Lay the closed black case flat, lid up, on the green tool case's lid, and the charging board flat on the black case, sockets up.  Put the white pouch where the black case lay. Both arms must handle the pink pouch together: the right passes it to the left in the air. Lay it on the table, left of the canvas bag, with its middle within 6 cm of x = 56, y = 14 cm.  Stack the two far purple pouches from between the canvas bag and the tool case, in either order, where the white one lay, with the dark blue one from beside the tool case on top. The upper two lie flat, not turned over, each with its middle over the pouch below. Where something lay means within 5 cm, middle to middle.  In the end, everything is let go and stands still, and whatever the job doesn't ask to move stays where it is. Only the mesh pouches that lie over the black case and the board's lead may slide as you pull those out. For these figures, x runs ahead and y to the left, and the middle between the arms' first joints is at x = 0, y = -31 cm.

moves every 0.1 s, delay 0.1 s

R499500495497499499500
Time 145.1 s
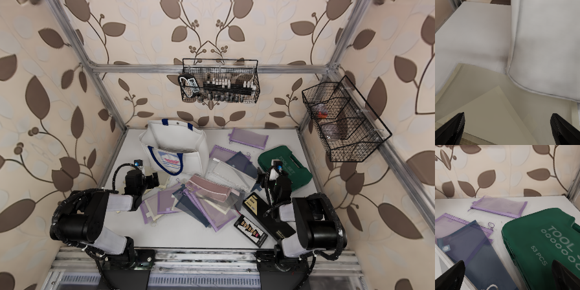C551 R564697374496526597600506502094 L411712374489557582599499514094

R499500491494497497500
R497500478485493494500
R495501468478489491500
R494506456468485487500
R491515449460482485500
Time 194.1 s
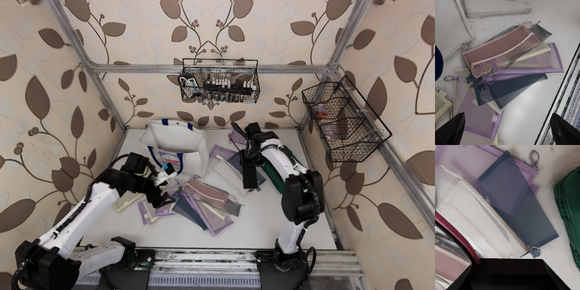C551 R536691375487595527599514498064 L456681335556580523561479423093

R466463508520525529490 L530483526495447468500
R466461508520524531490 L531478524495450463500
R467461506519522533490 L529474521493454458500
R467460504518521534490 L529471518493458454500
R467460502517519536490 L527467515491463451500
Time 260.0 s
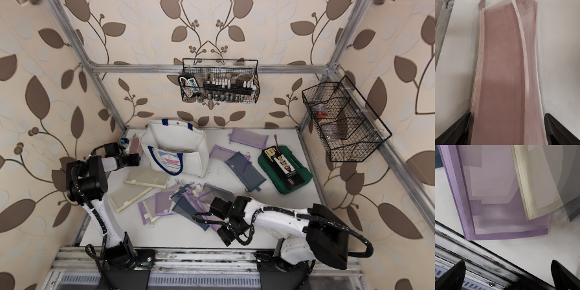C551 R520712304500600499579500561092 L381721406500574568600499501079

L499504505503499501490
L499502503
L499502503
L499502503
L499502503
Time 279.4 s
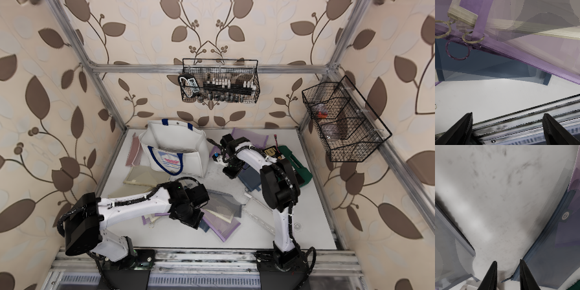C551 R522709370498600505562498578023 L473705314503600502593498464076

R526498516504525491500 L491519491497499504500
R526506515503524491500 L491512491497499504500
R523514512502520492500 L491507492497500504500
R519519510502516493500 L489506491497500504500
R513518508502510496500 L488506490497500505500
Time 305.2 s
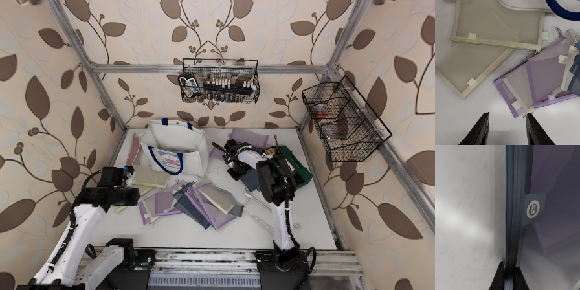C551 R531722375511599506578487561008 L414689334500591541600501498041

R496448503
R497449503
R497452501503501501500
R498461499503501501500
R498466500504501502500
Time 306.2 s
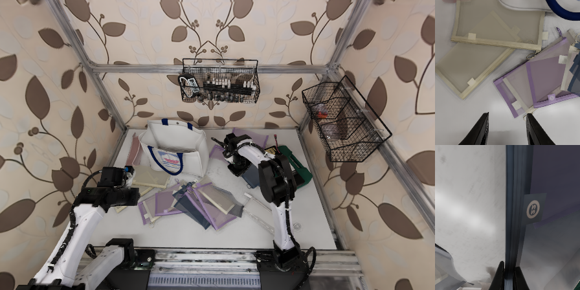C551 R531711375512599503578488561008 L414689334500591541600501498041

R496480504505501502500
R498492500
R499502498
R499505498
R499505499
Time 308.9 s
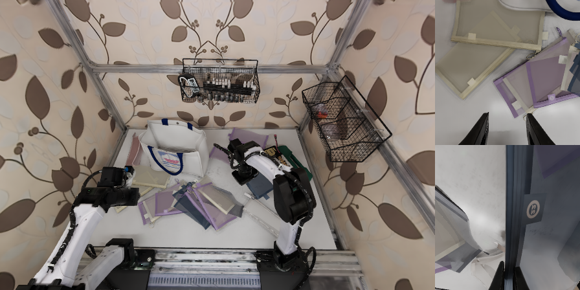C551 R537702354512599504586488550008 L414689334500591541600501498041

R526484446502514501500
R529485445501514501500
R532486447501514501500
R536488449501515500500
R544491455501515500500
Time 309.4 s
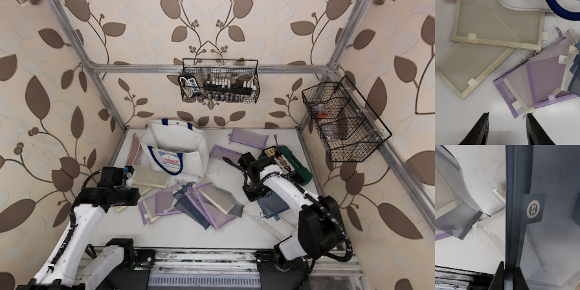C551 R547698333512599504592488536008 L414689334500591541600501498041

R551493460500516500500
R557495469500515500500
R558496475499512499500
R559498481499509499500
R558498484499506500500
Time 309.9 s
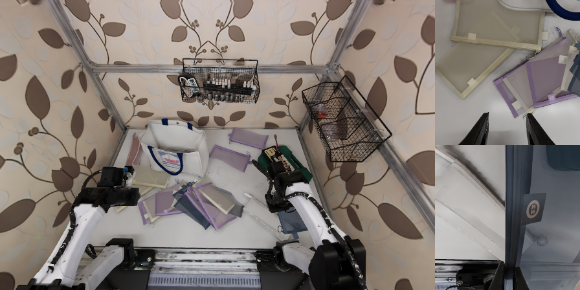C551 R570697322512599502599488510008 L414689334500591541600501498041

R558499487499504500500
R557499489500502500500
R550507493501500500500
R544516497501499500500
R528527501502496500500
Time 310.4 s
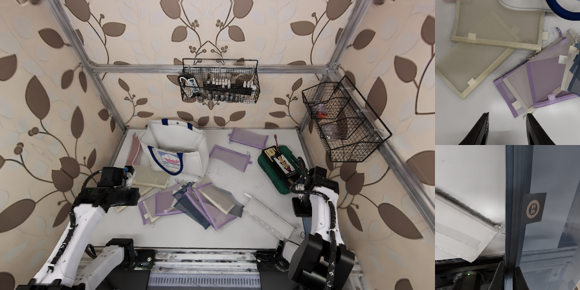C551 R593700317512599497599488494008 L414689334500591541600501498041

R515534503503495499500
R507536505504495499500
R505535507505496498500
R506528509505497498500
R507522510505498498500
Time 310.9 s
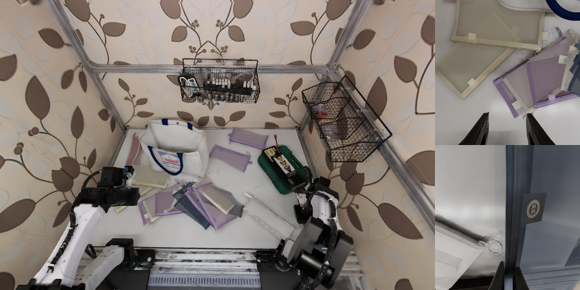C551 R595715315511599495599489499008 L414689334500591541600501498041

R507516510505499497500
R506515508505499498500
R504514505504500498500
R504512504504500499500
R504507505503500499500
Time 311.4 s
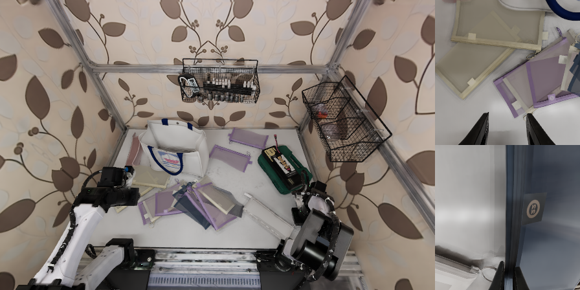C551 R596722316512599497599488499008 L414689334500591541600501498041

R504502504503500499500
R503499504
R502499502
R501499501
hold
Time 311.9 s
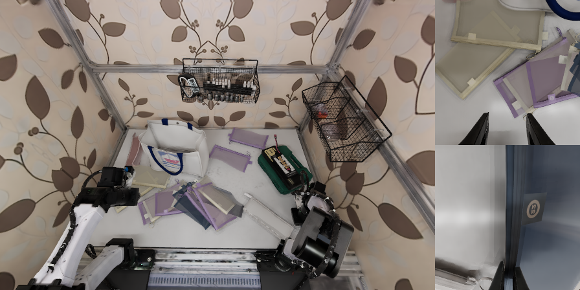C551 R596723317513599498599487499008 L414689334500591541600501498041

hold
hold
hold
R501498500
R501498501
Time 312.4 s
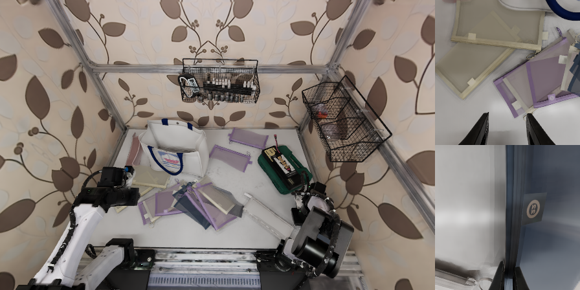C551 R596723317512599499599488499008 L414689334500591541600501498041

hold
hold
hold
R500499500500500500515
R500499500500500500515
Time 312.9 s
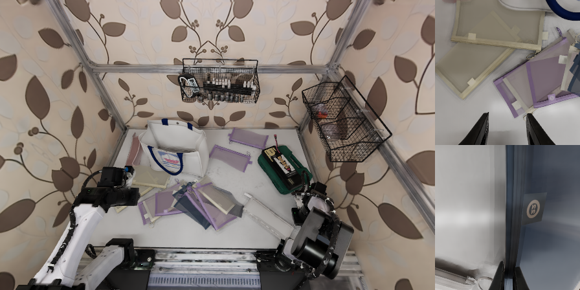C551 R597723317513599499599487499011 L414689334500591541600501498041

R500500500500500500511
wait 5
R500494500
R500488500
R500472500
R501457502
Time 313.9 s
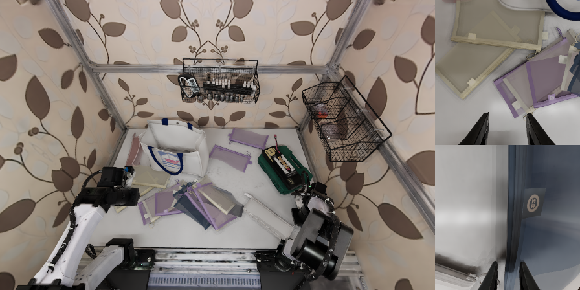C551 R596721317512599499599488499022 L414689334500591541600501498041

R498446503501499500500
R493444501499498501500
R472456506498492504500
R454467513499485506500
R439479520500481507500
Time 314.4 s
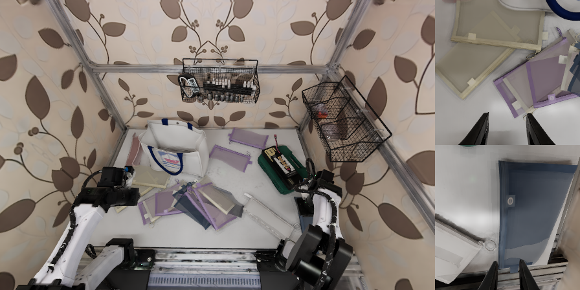C551 R592702323514599505599486508022 L414689334500591541600501498041

R436484524501482507500
R437485530504483506500
R439486534505484506500
R442489539505484506500
R444491545505483505500
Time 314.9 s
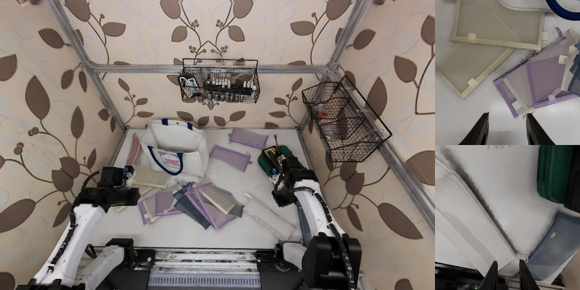C551 R567697334504599511592492539022 L414689334500591541600501498041

R448493554506482505500
R452495561508481506500
R459499568509481506500
R463501572509479506500
R467504575509478506500
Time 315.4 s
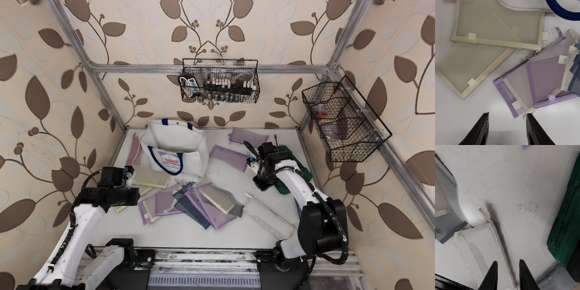C551 R550697355495599514580495560022 L414689334500591541600501498041

R469505576509477506500
R470505576509476506500
R471506575509476506500
R472507574508476506500
R473509572507476506500
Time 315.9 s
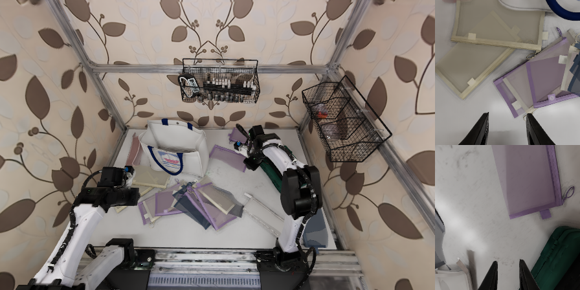C551 R539700384484597520561494579022 L414689334500591541600501498041

R476513565506480505500
R480517555503484504500
R484522541500489503500
R486525534499493502500
R489527527498496501500
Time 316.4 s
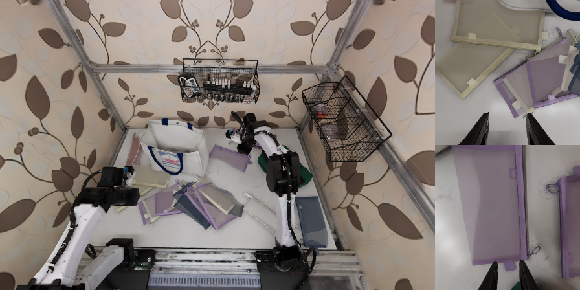C551 R532705407476594523546490588022 L414689334500591541600501498041

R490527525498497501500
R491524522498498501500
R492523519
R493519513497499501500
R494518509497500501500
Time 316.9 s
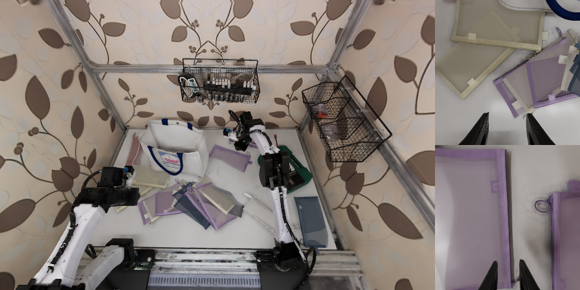C551 R529712418475594524544489589022 L414689334500591541600501498041

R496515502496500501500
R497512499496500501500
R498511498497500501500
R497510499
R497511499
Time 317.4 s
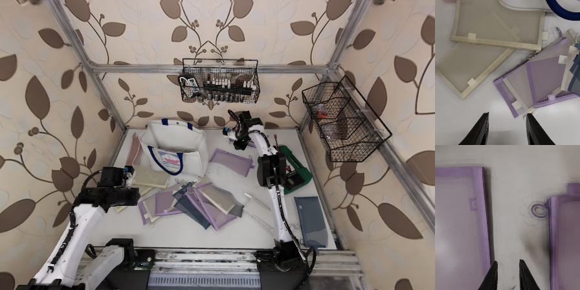C551 R529713419476594523544490589022 L414689334500591541600501498041

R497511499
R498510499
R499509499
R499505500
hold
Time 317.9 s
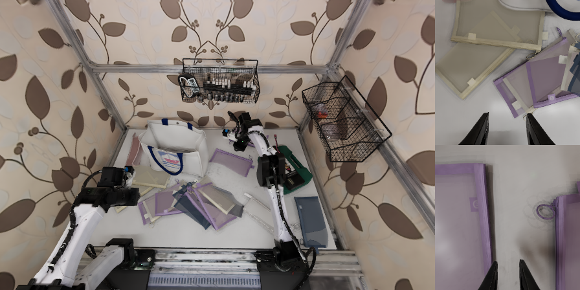C551 R529716418475595521544492589022 L414689334500591541600501498041

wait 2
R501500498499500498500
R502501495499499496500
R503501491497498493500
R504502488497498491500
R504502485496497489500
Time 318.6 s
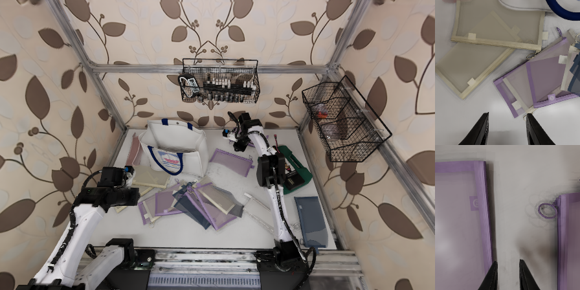C551 R530716417477595519544493589022 L414689334500591541600501498041

R503502483496497488500
R502500483496496488500
R503500483496497489500
R504497487497497491500
R504496491498498493500
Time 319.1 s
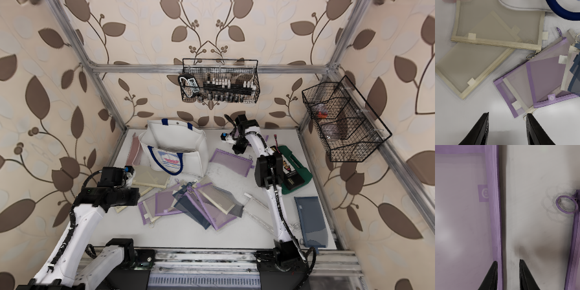C551 R529718413485598515541493591022 L414689334500591541600501498041

R504495493499498495500
R502494496500498496500
R501494497501498496500
R501494497501498497500
R500494497501499497500
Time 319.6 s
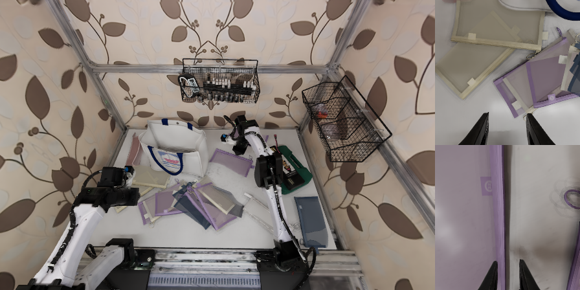C551 R530718412488598513540493591022 L414689334500591541600501498041

R500493497
R500490500
R500489501
R500488502
R500490502
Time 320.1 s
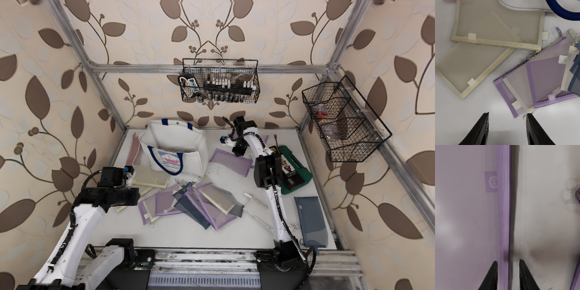C551 R530718411490599513539492592022 L414689334500591541600501498041

R500495502
hold
R500504500
R500504500
R500504500
R500503500
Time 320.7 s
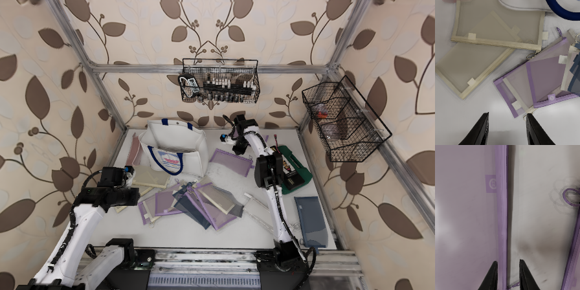C551 R530716411490599514539491592022 L414689334500591541600501498041

R500503500
R500502500
R500502500
R500502500
R500502501
R500509500
R500515500500501501500
R500521499
R500517501
R499508506503501501500
R499507508504501501500
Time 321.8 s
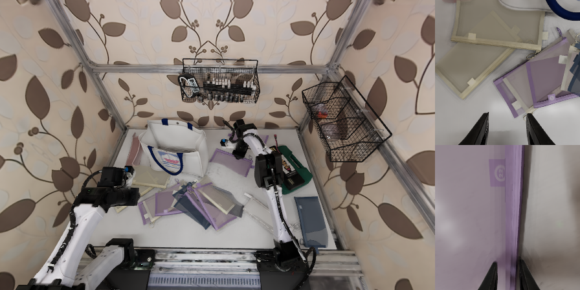C551 R531723409491599511539493592022 L414689334500591541600501498040

R499507506
R500507503
R500507503
R500507502
R500507502
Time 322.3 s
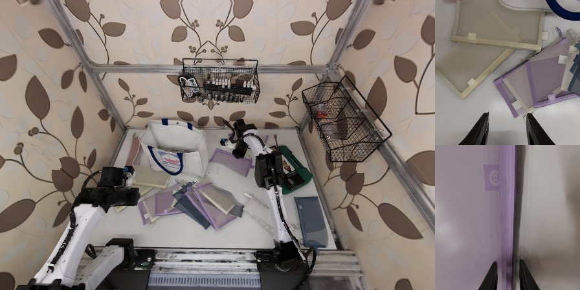C551 R531723410490599513539492592022 L414689334500591541600501498040

R500507502
R500506502
R500506502
R500507501
R500506501
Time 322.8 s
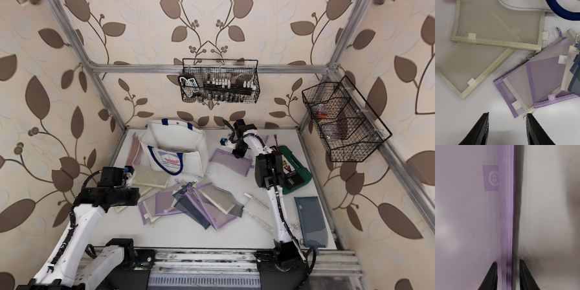C551 R530723411490598514540491591022 L414689334500591541600501498040

R501506500
R501506499
R501506499
R501506499
R501506499498500500483
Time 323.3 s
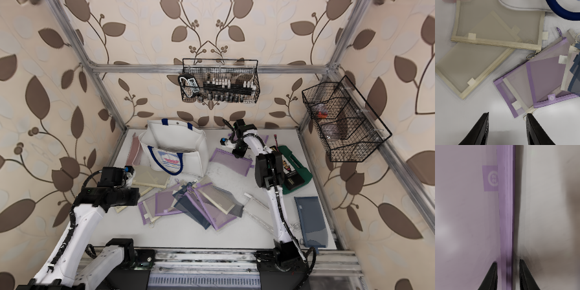C551 R530723411490598515540490591022 L414689334500591541600501498040

R501506498498500500483
R502506498498500499492
R502506496
R502506496
R502506496
R502506497
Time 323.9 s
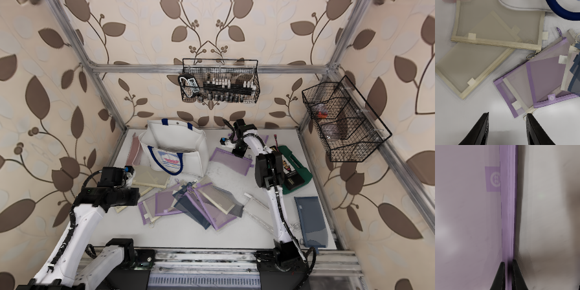C551 R530723412489598516540490591006 L414689334500591541600501498040

R502506497
R502506497
R502506497498500499506
R502506497
R502506497
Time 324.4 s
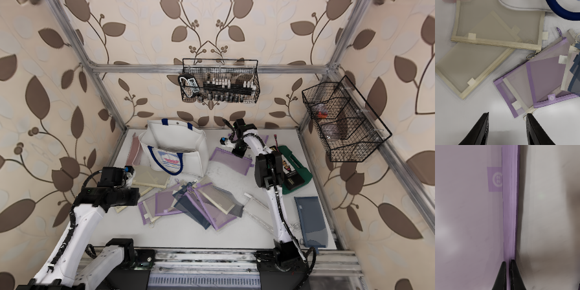C551 R530723412489598515540490591003 L414689334500591541600501498040

R501506497
R502506498
R502506497
R502506498
R501506498
R502506497
R502506498
R502504498499500499520
R501502497499500499520
R501502497499500499512
R502502497
R502498498
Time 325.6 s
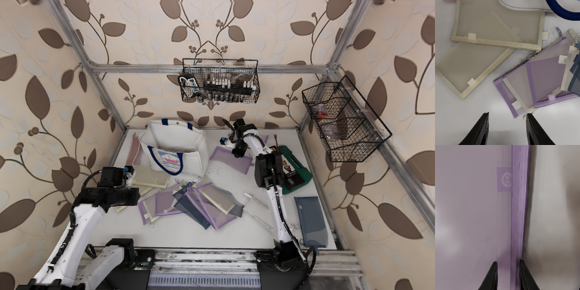C551 R530723412489598515540491591022 L414689334500591541600501498040

R502493498
R502488498
R501482498
R501479498
R502475498
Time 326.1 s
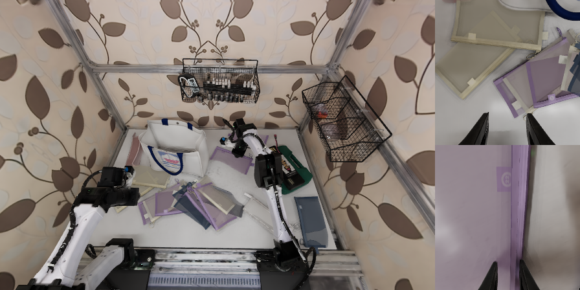C551 R530723412490599514540492591022 L414689334500591541600501498040

R501475498
R500475499
R500476501502500503500
R500476503503499506500
R499475505503499509500
